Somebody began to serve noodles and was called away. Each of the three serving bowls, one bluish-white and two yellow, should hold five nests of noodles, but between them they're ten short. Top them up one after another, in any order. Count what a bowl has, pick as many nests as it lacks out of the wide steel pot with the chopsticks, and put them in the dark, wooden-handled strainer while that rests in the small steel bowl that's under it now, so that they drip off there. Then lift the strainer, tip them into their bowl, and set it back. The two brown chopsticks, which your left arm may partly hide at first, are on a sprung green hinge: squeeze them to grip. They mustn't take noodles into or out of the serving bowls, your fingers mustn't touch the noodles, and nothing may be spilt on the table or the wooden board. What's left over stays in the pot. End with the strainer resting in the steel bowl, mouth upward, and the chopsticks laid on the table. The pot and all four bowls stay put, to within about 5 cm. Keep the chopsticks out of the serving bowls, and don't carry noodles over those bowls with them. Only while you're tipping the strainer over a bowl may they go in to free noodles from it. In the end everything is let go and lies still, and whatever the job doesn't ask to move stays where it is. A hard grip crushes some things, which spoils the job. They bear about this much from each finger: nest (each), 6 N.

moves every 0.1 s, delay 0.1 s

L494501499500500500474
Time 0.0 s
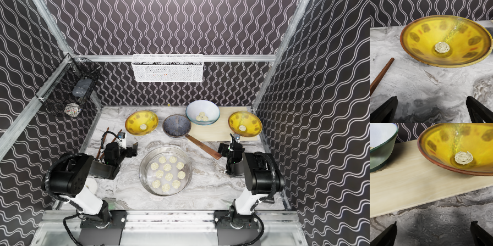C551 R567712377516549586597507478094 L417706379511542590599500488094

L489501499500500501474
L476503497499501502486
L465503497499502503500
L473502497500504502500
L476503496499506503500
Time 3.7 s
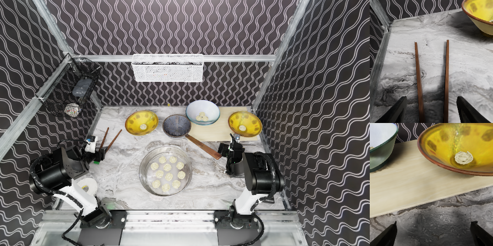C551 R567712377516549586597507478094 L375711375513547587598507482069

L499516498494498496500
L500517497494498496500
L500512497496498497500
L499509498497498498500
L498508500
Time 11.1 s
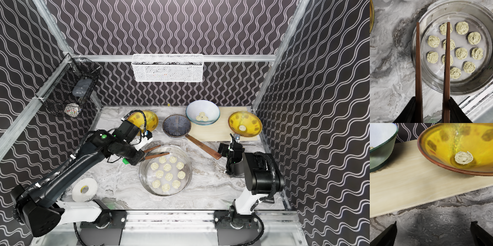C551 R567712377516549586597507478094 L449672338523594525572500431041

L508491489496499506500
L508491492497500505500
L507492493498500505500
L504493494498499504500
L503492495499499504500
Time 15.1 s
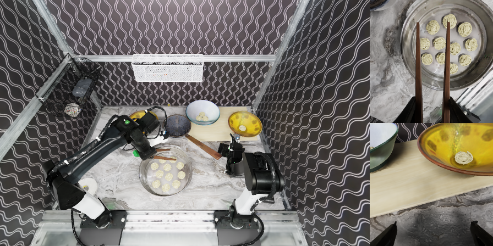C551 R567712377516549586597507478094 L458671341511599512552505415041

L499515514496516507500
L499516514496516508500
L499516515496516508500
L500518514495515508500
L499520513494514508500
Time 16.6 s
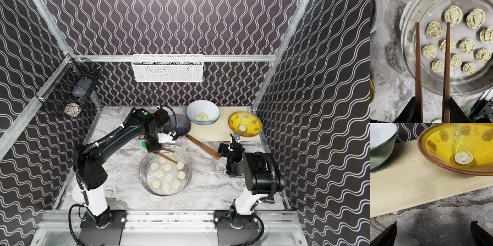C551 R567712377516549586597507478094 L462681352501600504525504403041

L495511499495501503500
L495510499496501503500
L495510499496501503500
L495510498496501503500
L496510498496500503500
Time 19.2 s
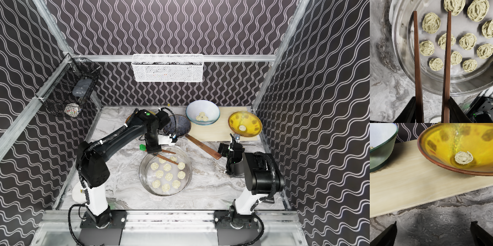C551 R567712377516549586597507478094 L461684351498600499524500403041

L496479474503488497500
L507482471502481497500
L518489470500475497500
L522496468497471498500
L522496473497470498500
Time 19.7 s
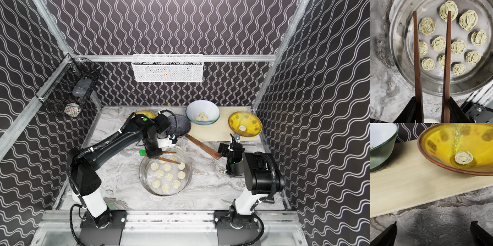C551 R567712377516549586597507478094 L464681344502600504539503408041

L522495478498471498500
L519495490498478499500
L517495501498485500500
L515495509499490501500
L511496509498494502500
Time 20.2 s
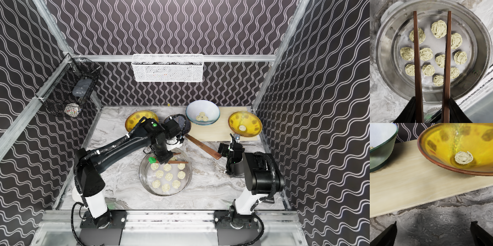C551 R567712377516549586597507478094 L474681339504600503560500420041

L509495508498496502500
L510494510499497501500
L506495506
L502495502
L498495499
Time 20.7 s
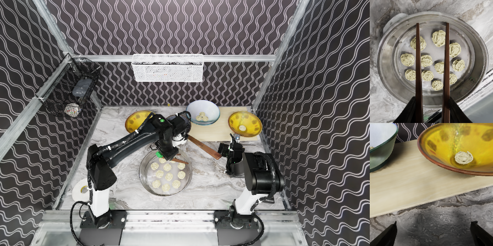C551 R567712377516549586597507478094 L479681343503600501562499422041

L495493497
L489492492
L485490488502499500500
L482488486
L483484487503499498500
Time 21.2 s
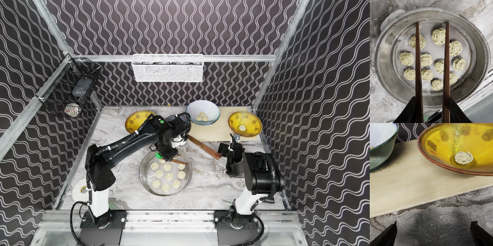C551 R567712377516549586597507478094 L477682342503600501562499422041

L485484490503499499500
L486487490
L486489491
L485490490501498500500
L484488490
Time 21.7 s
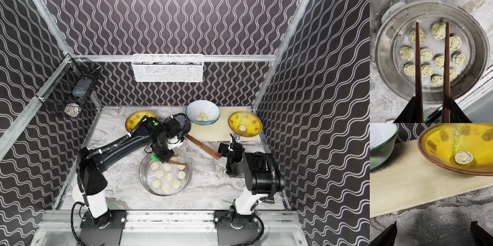C551 R567712377516549586597507478094 L474680339504600502562499422041

L486487490
L489488492
L491490494
L491492494
L491492494
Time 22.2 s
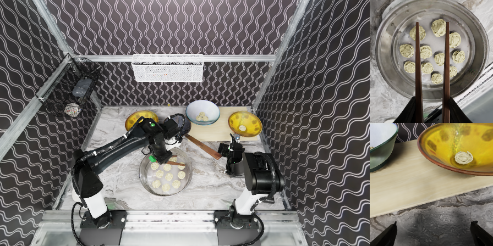C551 R567712377516549586597507478094 L473679338505600503563499422041

L491492494
L492492495
L493494496
L495498497
L497501498
L499501499
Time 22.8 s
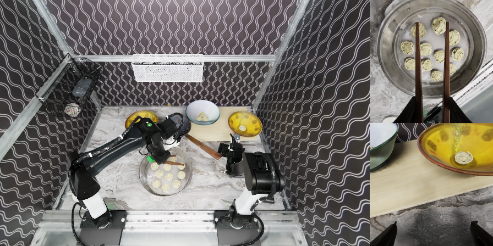C551 R567712377516549586597507478094 L471677336506600504563499423041

L499501500
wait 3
L499501502
L498502503500498500500
L494502505499495501500
L491502507499491501500
L489503510498489501500
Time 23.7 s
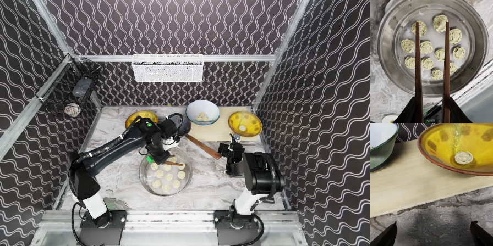C551 R567712377516549586597507478094 L470677337505600503565499424041

L488504510498488501500
L491508509497490502500
L495511508496492503500
L498511505496495503500
L501514504496497503500
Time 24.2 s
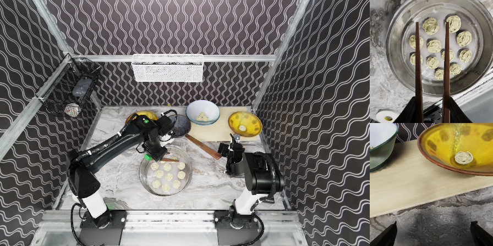C551 R567712377516549586597507478094 L466678340503600502574499433041

L503513505497498503500
L503513505497499503500
L504513505497499503500
L504512506497499502500
L504510506498499502500
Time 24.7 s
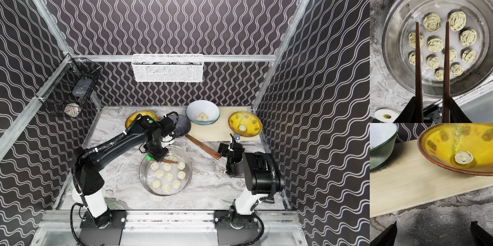C551 R567712377516549586597507478094 L466682340500600499575500434041

L504507506
L504505505
L504503505
L504502505
L504502505
L504502505
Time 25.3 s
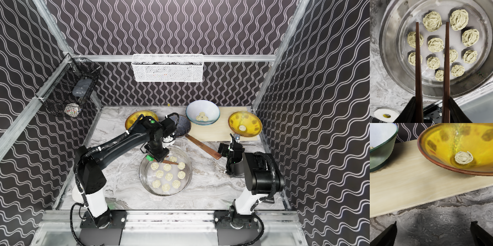C551 R567712377516549586597507478094 L467683341498600498575500434041

L503502504
L501502503
hold
hold
hold
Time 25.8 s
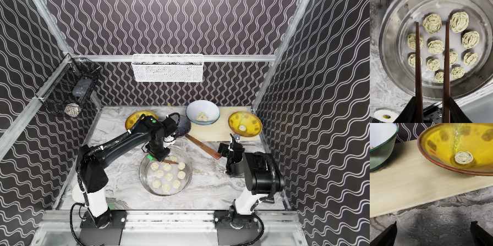C551 R567712377516549586597507478094 L467684341498600497576500435041

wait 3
L501500500500500500487
L501500500500500500487
L501500500500500500492
L500500500500500500495
L500500500500500500495
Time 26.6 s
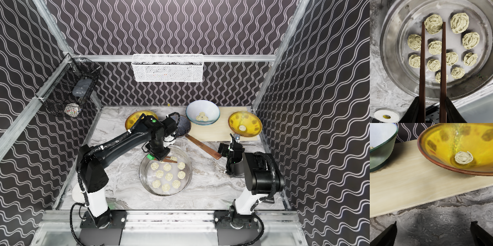C551 R567712377516549586597507478094 L467684342498600497576500435032

L500500500500500500495
L499495498501500499505
L497490497502500498500
L494477495505500495500
L491465492508500492500
L488453492511499489500
L486449493512498487500
L487461494510498490500
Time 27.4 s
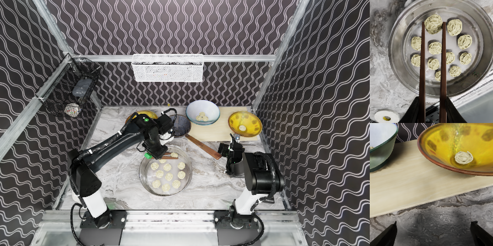C551 R567712377516549586597507478094 L466675341506600505576499435032

L490473496507499493500
L495487496503500497500
L496494497
L497495498
L498495498
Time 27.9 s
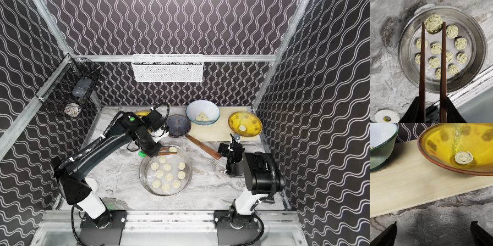C551 R567712377516549586597507478094 L463667340512599511577498436032

L498495498
L499494498
L499495498
L499495498
L499496499
L499498499
hold
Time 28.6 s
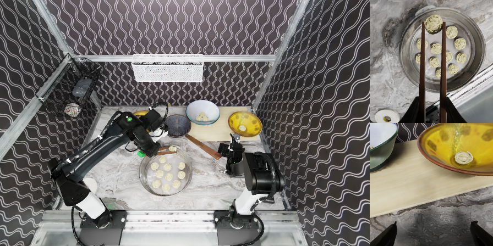C551 R567712377516549586597507478094 L463665340513598513577498436032

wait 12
L501500505501499499500
L501499509503498497500
L502498521506496495500
L504496531508495493500
L508494542510494491500
